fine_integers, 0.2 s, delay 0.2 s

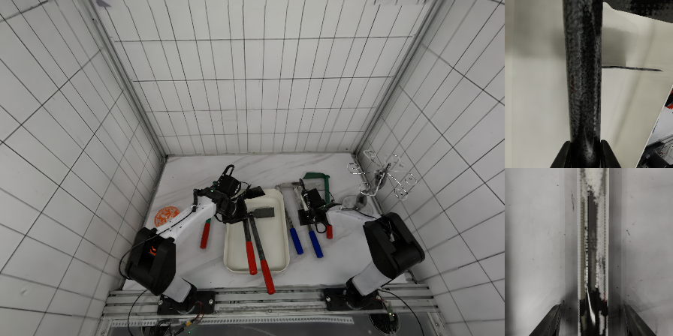R 325 -189 15, 40 6 -92, 15 -99 0, 49. L 282 93 117, 13 -45 -88, 19 -86 47, 22. Camera -106 59 896, 64 -1 -77, -2 -100 -1
32531,-18875,1529,-30360,-2274,-6392,4928,28160,9316,11698,26409,3002,1072,2211

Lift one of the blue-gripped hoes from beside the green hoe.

32528,-18876,1527,-30361,-2293,-6393,5034,27992,8880,7709,26346,3602,1347,0
